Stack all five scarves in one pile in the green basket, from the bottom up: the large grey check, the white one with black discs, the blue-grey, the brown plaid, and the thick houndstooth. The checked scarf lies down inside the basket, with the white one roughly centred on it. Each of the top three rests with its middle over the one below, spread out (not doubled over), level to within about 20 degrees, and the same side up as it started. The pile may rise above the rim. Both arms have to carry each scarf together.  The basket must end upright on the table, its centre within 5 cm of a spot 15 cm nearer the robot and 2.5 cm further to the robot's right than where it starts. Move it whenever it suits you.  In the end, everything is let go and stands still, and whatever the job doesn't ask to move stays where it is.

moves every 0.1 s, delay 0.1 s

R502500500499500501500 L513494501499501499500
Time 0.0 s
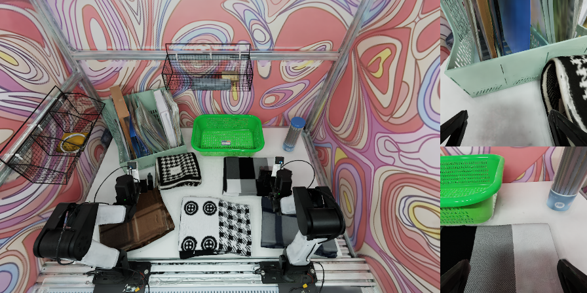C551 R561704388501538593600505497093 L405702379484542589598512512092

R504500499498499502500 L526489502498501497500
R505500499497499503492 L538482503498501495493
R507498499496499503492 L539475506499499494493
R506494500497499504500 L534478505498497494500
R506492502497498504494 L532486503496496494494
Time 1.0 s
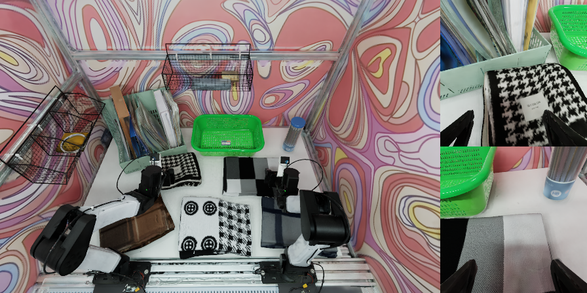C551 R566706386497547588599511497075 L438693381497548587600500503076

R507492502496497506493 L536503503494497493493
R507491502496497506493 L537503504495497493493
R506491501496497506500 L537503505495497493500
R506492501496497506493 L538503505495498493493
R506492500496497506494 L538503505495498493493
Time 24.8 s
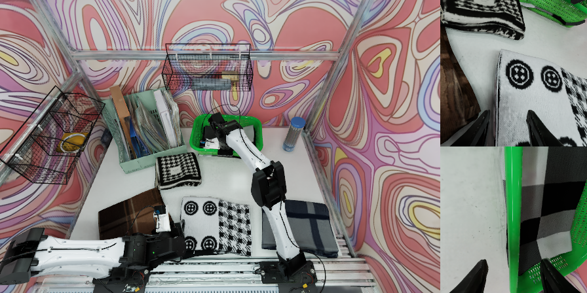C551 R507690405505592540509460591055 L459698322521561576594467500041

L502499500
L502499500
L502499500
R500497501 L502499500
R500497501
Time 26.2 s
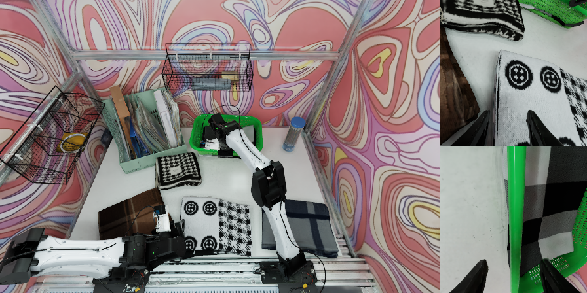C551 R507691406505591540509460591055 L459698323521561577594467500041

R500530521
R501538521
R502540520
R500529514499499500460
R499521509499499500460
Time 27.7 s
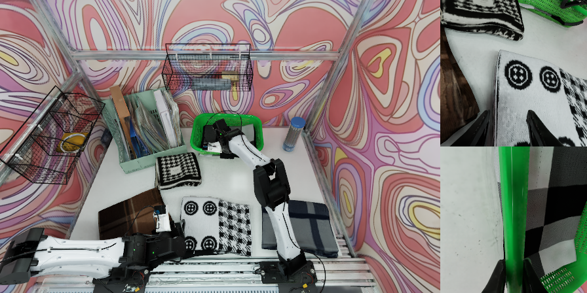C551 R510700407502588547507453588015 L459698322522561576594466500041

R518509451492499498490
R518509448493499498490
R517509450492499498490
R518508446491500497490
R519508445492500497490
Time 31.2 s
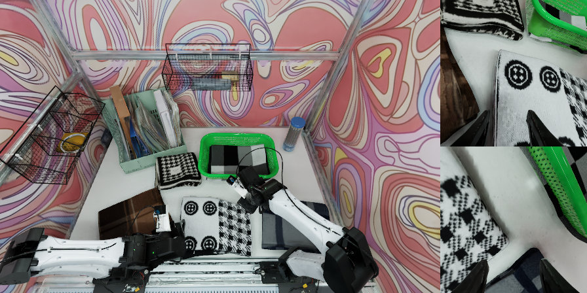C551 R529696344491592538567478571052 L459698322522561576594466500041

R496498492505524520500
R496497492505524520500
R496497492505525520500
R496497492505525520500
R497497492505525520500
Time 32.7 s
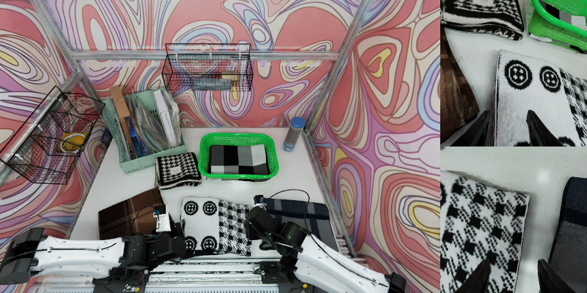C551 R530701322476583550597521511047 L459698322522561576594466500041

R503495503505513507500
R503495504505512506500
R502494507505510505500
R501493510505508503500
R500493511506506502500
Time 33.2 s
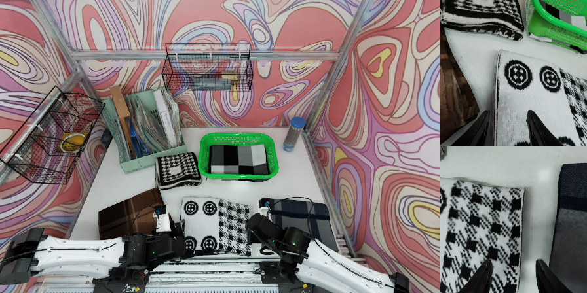C551 R531702320476582551596527502045 L459698322522561576594466500041

R499493511506504501500
R499493511506503501500
R498493510505503501500
R497494508504502501500
R497496505
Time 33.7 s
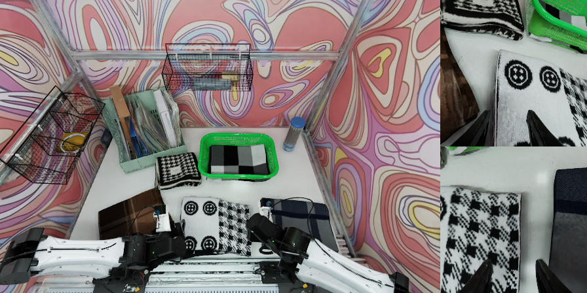C551 R532701322478580555596527500045 L459698322522561576594466500041

R498497503
R498497501
R498498500
R499498499
R499498499
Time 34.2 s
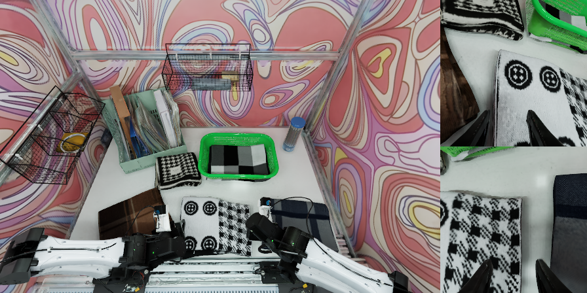C551 R531701323478579557596527499045 L459698322522561576594466500041

hold
hold
hold
hold
hold
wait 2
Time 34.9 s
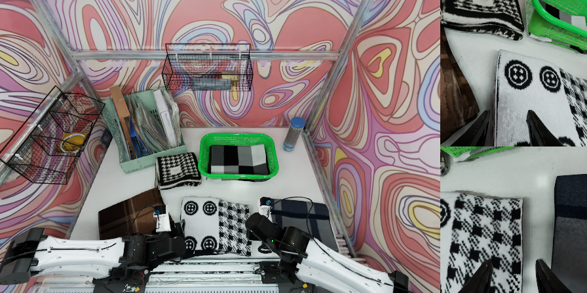C551 R531700323478579557596528499045 L459698322522561576594466500041

hold
hold
hold
hold
R497512501 L501512500
R494524501 L503525500
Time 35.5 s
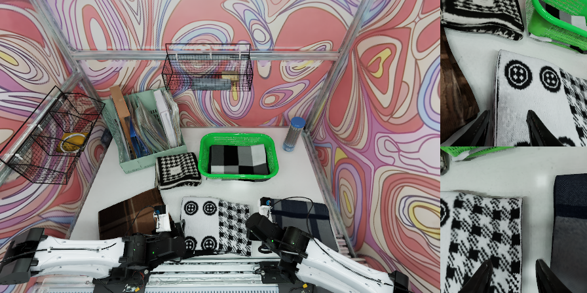C551 R531700322478579557596527499045 L459698322522561576594466500041

R492537501 L503537500500500500493
R493545501 L501544500500500500493
R494537504 L503536500500500498495
R494528506503501503500 L505527501500500495500
R494516506503501504481 L506514501501500494491
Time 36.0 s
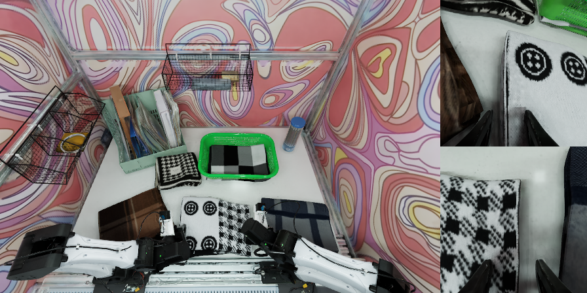C551 R530714322480582554597524500045 L459711323518561577596471501034

R495511504503501504481 L504510499499501496491
R498510501501500502476 L502508496498502498481
R501510499500500501485 L499509496497502499486
R503511497499500499480 L497510495497502501480
R500509496498499501487 L500508496497502499487
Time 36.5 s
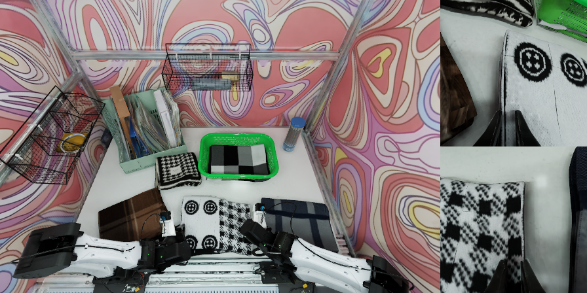C551 R529715324479579558596527498009 L460713323520560578595468501010

R499509496498498501491 L501506497498501499491
R499508496498497500491 L500504498498501499491
R499506497498497500491 L500503498498501500491
R499505496498497499491 L500503498
R500504497498497499492 L500503498
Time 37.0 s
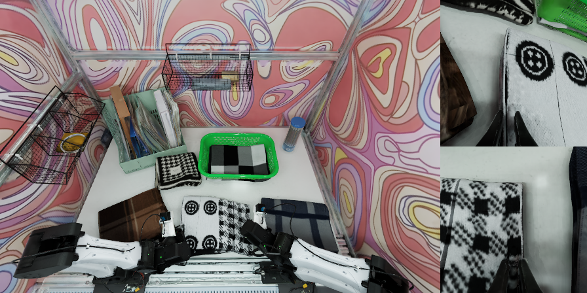C551 R528717324477578558596529498009 L461713323521560577594466500009

R500495498 L499496498
R499487499 L500489499
R496477499 L502480499
R494469501 L505471501
R490464502 L508466502
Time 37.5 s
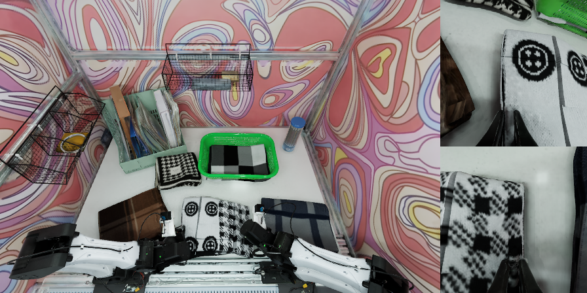C551 R528715322479581555597526499009 L461711322523563574594467500009

R487462503 L510463504503498500491
R490470503502502502492 L508469505504498499491
R496481503502502501492 L504476505505497499491
R501489502502503500492 L500484505505497499491
R502491502502503500492 L500486505505497499491
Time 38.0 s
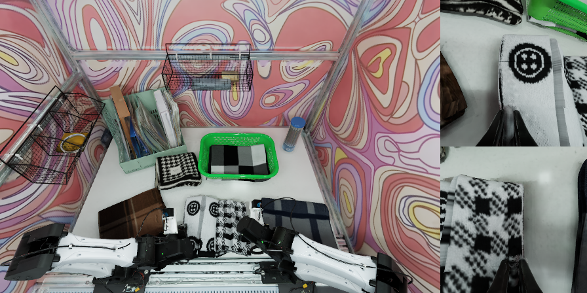C551 R525707322477581554596527501009 L464705321522565573595469499009

R500490503502503501492 L501485506505497498491
R499489504503503502492 L502484506506497497491
R498490504503502502492 L502485506505497497491
R498491504503502502492 L501487506505497498491
R499495503 L500492505504498499491
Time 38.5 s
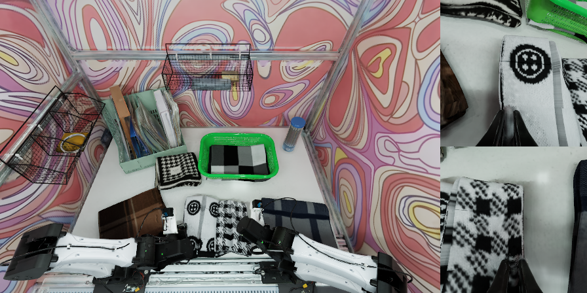C551 R525706322478580555596527500009 L464703322522563574595468499009

R500497502 L499496504503498499491
L498499502
hold
hold
hold
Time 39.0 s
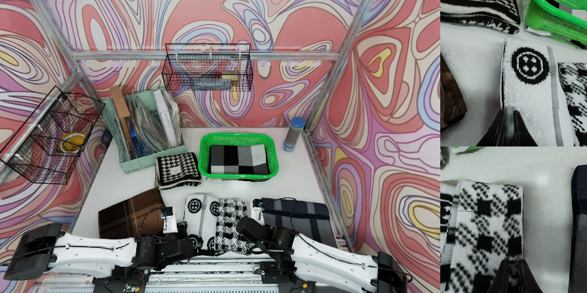C551 R525705323478580557596527499009 L464701322521561576595467500009

hold
hold
R498485500 L501486500
R497470500 L502471500
R496450501 L504449501
R498440500 L504436501
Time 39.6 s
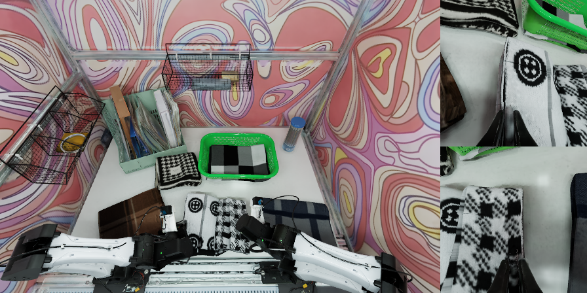C551 R523696324476578558595530500009 L466694323523560577593463500009

R505439500498500496492 L500434503499501505492
R510442500497500494492 L494439504498501508492
R516446504496501492492 L491441507498501510492
R517445506496500492492 L490441510498501510492
R520461515496500492492 L494457520498501511492
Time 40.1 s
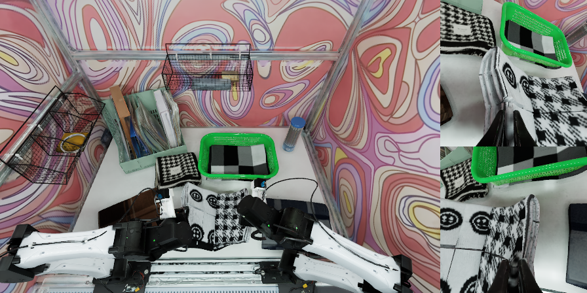C551 R521666327473576559594534500009 L470663325527557577591458500009

R521476523497499493492 L499474529497502511492
R521491527496498493492 L503489533497503511492
R518496530497496495492 L510496535497505509492
R513497533498494497492 L516496537498506505492
R512500536500494498492 L520496541499506502492
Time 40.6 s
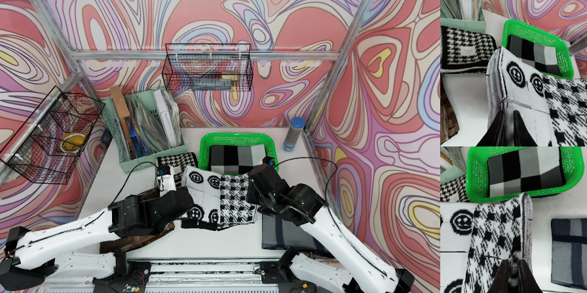C551 R530659339481580556596528493009 L470657338519562576594467503009

R505499527501494499492 L517495530500506501492
R504497528502494500492 L519493532501505499492
R506495533502495500492 L519491535502505498492
R511495541502497500492 L521490545502504498492
R508497532502497500492 L517491536502503498492
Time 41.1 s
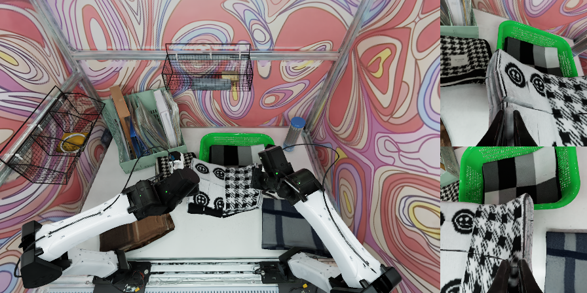C551 R534660352481582554596527494009 L475658352520564575595469501009

R507496532503497501492 L518490535502504497492
R509495534503497501492 L519489537502504497492
R513495542503498501492 L520489546502503497492
R509495533503498500492 L516490537503503497492
R509496533503498500492 L517491536503503497492
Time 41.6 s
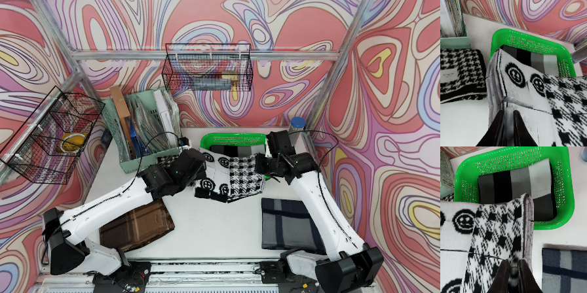C551 R538660365481582554596527494009 L480658365520564574595470501009

R510495534503498501492 L517490538502504497492
R515495543503499501492 L520488548503503496492
R512497534503499500492 L515491538503503497492
R511497533503499500492 L515492537502503497492
R512496534503498501492 L517491539502504497492
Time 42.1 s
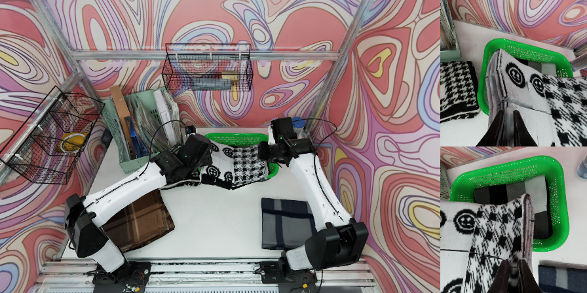C551 R542660377480582554596527495009 L485659377521564574595470500009

R517495543503500501492 L520489547502503497492
R514497533 L512493537502502498492
R512500532 L511498536501503499492
R512500533 L512499537501504499492
R517501541 L516498546501504498492
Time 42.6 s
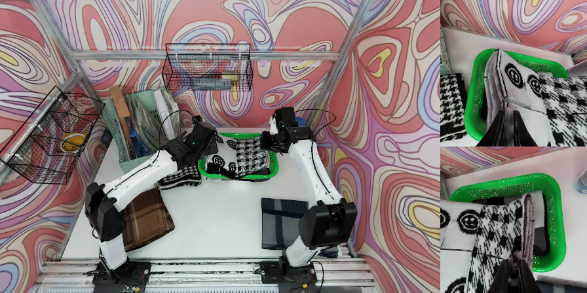C551 R545660391479581555596528495009 L491658391523563574595468498009

R516503531 L511499535501503498492
R512517520 L508515524500503499492
R508527513 L505527516500503499492
R508535515 L507535518501503499492
R509544513 L506545517501503499492
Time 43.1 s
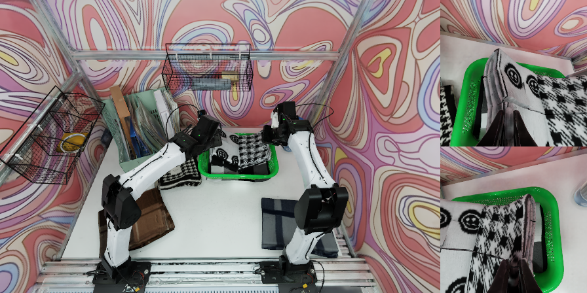C551 R549666399479581555596528495009 L494664400523564574595468498009

R508546512 L505546516502503498492
R507546509 L504545513502502497492
R506529510504501500492 L505526513504502496492
R507528509504501500492 L505524513504502495492
R507527509504501500492 L505525511504503495492
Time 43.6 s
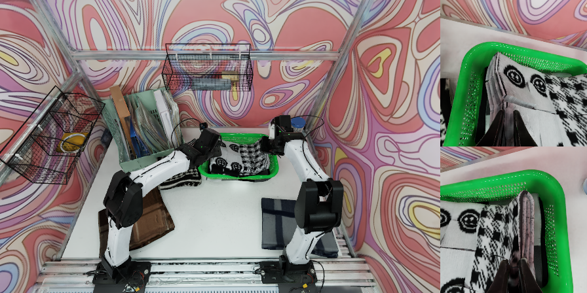C551 R549681400480582554596527495009 L493681401522565573595470499009

R508533506503501500492 L503530510503503496492
R508531505 L503529508502503497492
R508528505 L504523508502503497492
R507525503 L504520507502504497492
R507523502 L502521506501504498492
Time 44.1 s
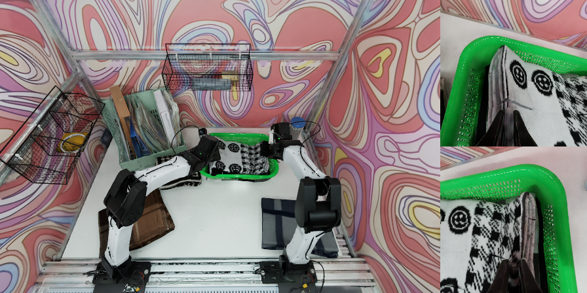C551 R551690401481580556596527494009 L492688402522562575595468499009

R507521501 L501522505500504499492
R506520501 L501521505499504499492
R505521501 L501521504499504500492
R504521500 L500523504498504500492
R503522499 L500524503498504500492
